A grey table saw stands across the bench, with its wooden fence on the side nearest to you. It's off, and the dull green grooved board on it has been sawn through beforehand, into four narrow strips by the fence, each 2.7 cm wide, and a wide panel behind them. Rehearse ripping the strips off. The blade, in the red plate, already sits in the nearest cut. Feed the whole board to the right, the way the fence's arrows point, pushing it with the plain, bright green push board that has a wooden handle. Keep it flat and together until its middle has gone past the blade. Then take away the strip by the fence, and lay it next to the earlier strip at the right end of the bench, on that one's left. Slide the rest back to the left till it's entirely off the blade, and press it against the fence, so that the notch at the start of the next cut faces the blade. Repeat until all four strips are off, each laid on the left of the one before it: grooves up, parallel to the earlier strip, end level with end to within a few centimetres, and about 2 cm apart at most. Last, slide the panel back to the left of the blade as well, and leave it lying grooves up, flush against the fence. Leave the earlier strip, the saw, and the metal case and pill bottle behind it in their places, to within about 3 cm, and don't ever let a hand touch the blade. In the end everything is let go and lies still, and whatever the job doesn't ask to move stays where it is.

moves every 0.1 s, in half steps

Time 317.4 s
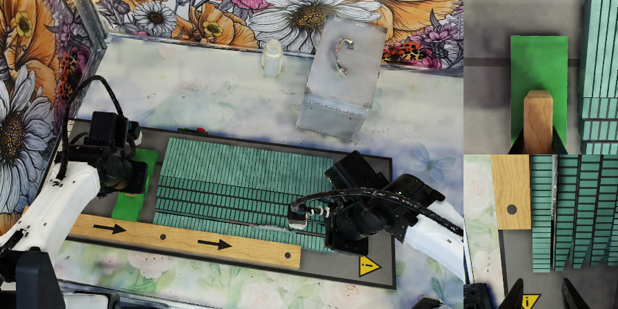C564 R544697297477597504516500599037 L442707334506596527599498484020

L494458570530500499490
L496462566530502499490
L496468566530502499490
L495474564531502501490
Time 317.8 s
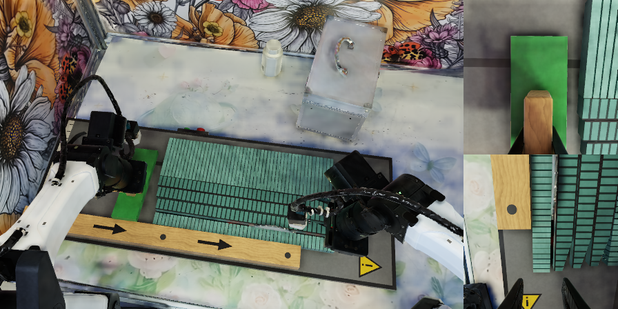C564 R544697297477597504516500599037 L442707334507596527599497485020

L495480562529502501490
L495484562529502501490
L495484562529502501490
L495484562529502501490
L495484562529502501490
L495484562529502503490
L495484562529502503490
L495484562529502503490
L495484562529502503490
L495484562529502503490
L495484562529502503490
L495484562529502503490
L495484562529502503490
L495484562529502503490
L495484562529502503490
L500500500500500500490
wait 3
L500482498
L499462494
L498442500
L497420509504500501490
L496424535518500501490
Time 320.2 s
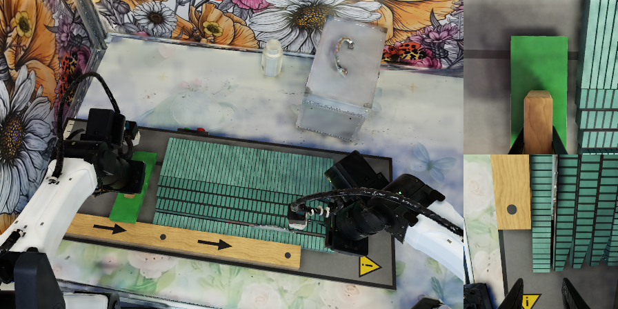C564 R544697297477597504516500599037 L442704332507597523599497485020

L495434562533502502490
L495448560535502502490
L494454558535500502490
L494460556533500502490
